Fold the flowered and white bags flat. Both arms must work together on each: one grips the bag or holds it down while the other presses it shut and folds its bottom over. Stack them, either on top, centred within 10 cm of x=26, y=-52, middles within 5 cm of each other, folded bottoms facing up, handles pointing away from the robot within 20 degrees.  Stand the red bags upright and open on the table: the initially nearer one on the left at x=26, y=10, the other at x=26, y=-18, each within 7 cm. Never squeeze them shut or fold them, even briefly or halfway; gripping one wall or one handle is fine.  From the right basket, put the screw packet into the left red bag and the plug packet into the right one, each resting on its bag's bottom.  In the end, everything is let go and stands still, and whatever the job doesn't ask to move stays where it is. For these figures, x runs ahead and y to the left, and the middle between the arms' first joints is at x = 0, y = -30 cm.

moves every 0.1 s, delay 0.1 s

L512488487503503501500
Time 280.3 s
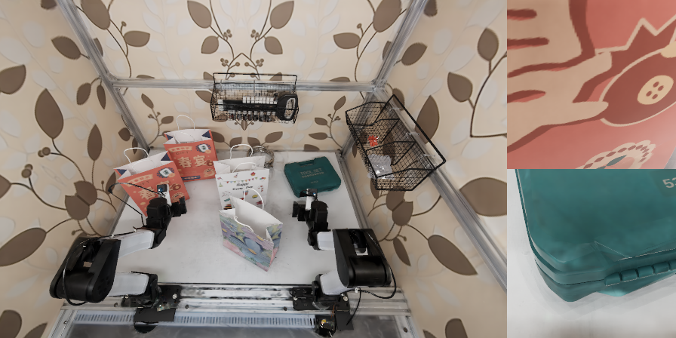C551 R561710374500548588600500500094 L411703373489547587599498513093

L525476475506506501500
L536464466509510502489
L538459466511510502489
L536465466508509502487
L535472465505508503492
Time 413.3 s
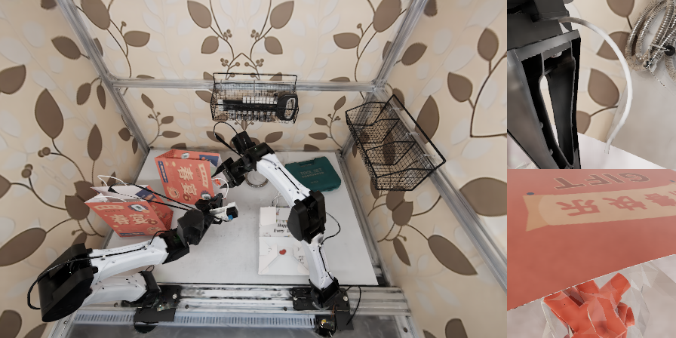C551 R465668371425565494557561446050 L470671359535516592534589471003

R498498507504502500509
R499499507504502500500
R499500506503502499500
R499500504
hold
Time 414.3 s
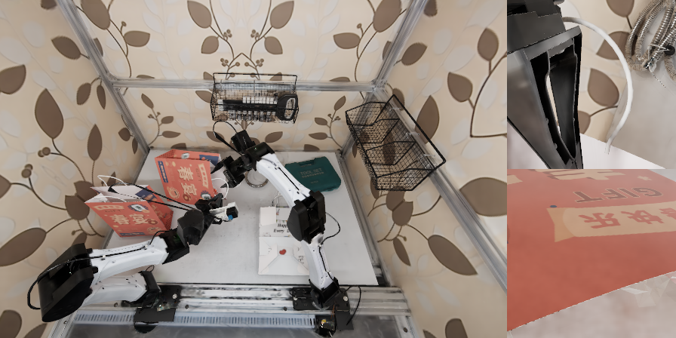C551 R465669373425566497557562446061 L470671359535516592534589471003

R533476487
R543466485503499502500
R536468485503499502500
R535470484503498503500
R532477483501497502500
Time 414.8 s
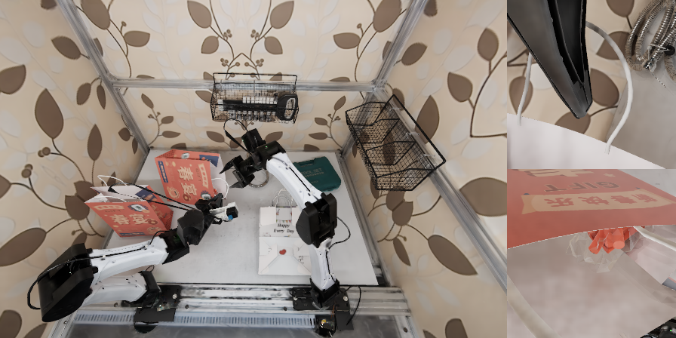C551 R476664371426567500557562446061 L470671359535516592534589471003

R532482482
R525483484
R523483485
R521484484
R520484484
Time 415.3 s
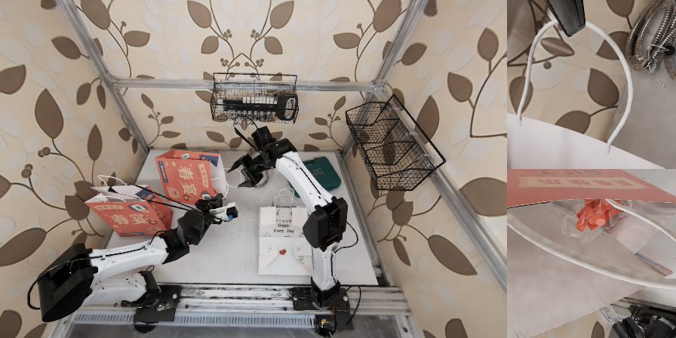C551 R483660369426568500557562447061 L470671359535516592534589471003

R520484485
R518485485
R517485485500498502500
R516486485
R516486486
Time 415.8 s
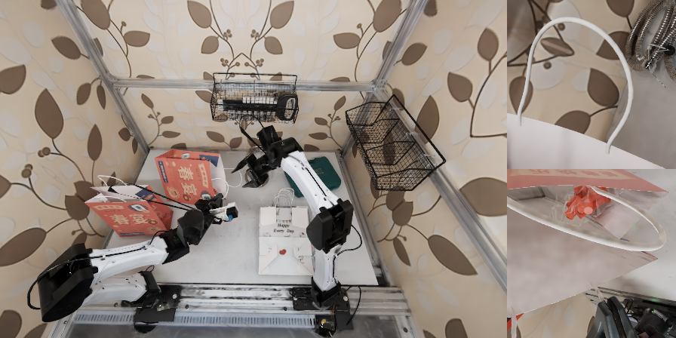C551 R487658367427568499558562447061 L470671359535516592534589471003

R514487487
R512488488
R509489488
R508489489
R508489489
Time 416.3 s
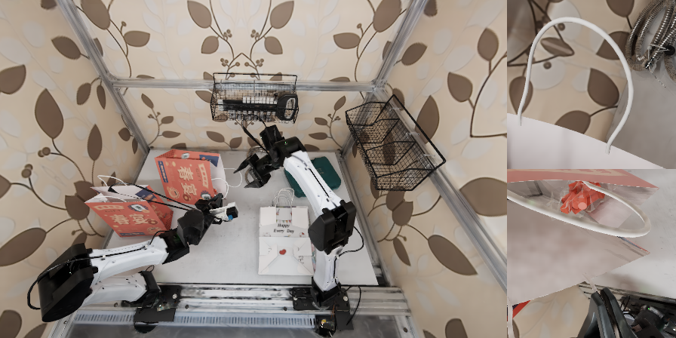C551 R489657366427568499558562447061 L470671359535516592534589471003

R507489490
R506490491
R504494494
R501499497
R500503500
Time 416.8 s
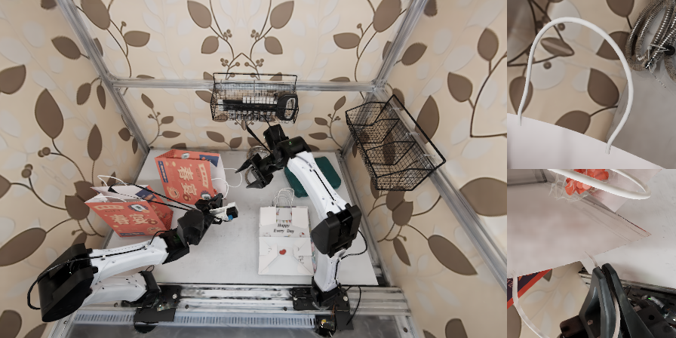C551 R491654364425566499557564448061 L470671359535516592534589471003

R500503501
R500503501
R500503502
R500502502
R499501502
R499501502
R499501501
R499501501
R499501501
R514500499506498498500 L498492497498502494500
R529498496511496496500 L496485494497503489500
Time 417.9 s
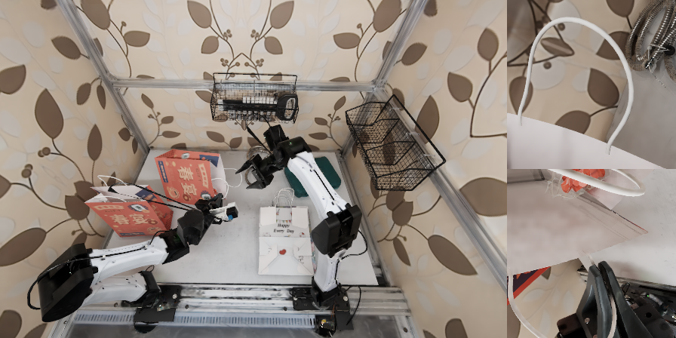C551 R491654363425566498557563448061 L470671359536516592534589471003

R531498495512496495500 L496484494497504488500
R538492491516494494500 L496481494496505486500
R540489488519492493500 L496481495495506485500
R535493489516493494500 L497483496495506487500
R538495489516493493500 L498476495496506484500
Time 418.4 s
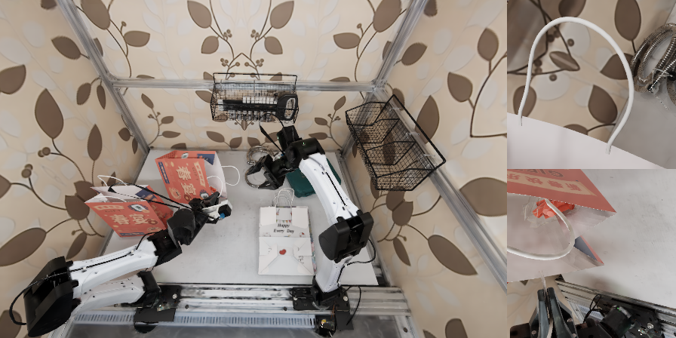C551 R503653362428569504563567460061 L468663356542512590545583467003

R541497489517492492500 L498473495495507483500
R535498490514493492500 L499476496496506485500
R538496489516492492500 L498474494495505483500
R540495487517491492500 L498476493494505482500
R534497488515492492500 L498481494494504485500
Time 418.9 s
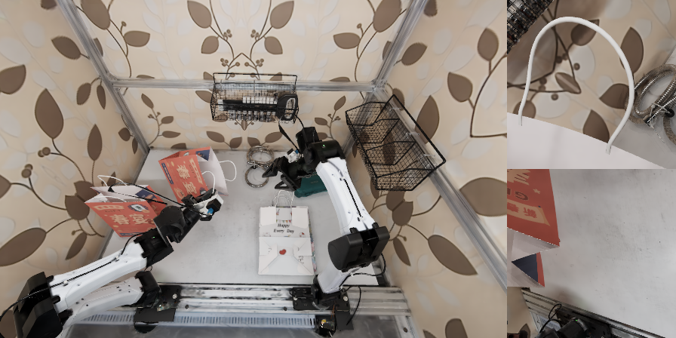C551 R517651359432573512569568477061 L466654354549507587558572462003

R522498490510494494500 L495479493494504483500
R509500492506495496500 L495478491492504481500
R503502494503497497500 L493477490491504479500
R503502495501499497500 L492477488490504477500
R503500496 L492482488489503477500
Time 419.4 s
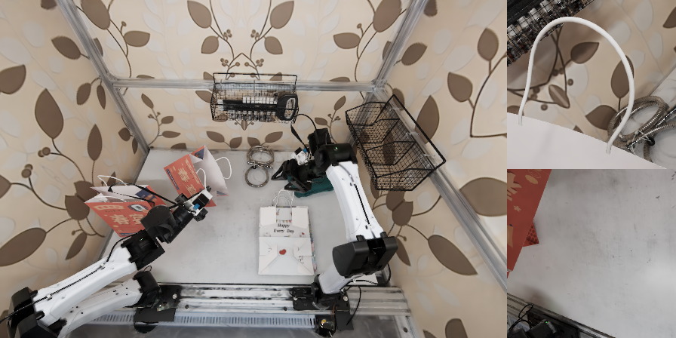C551 R524650358435574516573567487061 L463646350553502585570556455003

R503499496 L492487488488503478500
R502499496 L492490488487503478500
R501498497 L492491488487503478500
R500499498 L492493487486504478500
L492496487486504478500
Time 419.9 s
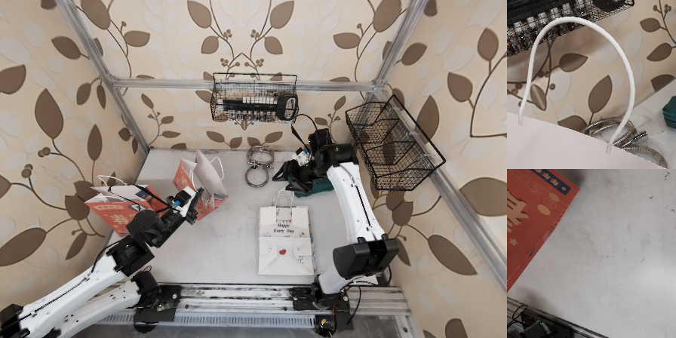C551 R525650357436575517574566488061 L459641345556499583579530447003

L492499487485504478500
L492502487484504479500
L493509488483505480500
L493514488482506481500
L496524491483506484500
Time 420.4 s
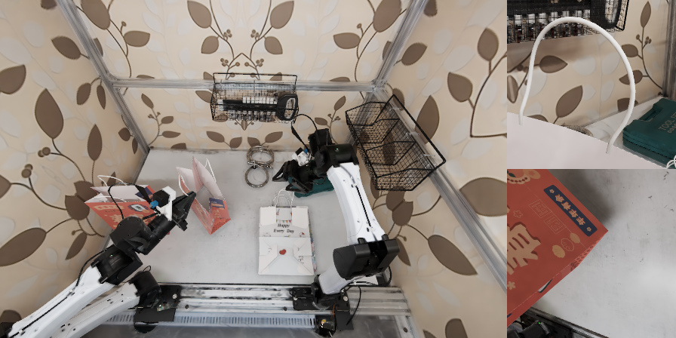C551 R524650357437575517575565488061 L455638339558495581581501442003

L499532493485506488500
L502533496488505493500
L503529499492504496500
L503517500495503497500
L502509500497502497500
